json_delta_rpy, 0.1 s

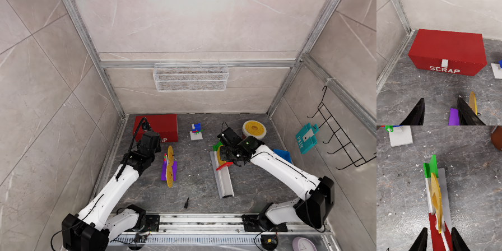R 277 -135 191, 42 2 -91, -2 -100 -3, 32. L 328 257 244, 80 19 -58, 21 -98 -2, 43. Camera -116 60 901, 64 0 -77, 0 -100 0

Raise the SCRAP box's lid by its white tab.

{"right": {"grip": 0.33}, "left": {"position": {"x": 11.4, "y": 3.7, "z": -7.4}, "rotation": {"roll": 0.2, "pitch": -3.0, "yaw": -0.5}, "grip": 0.47}}
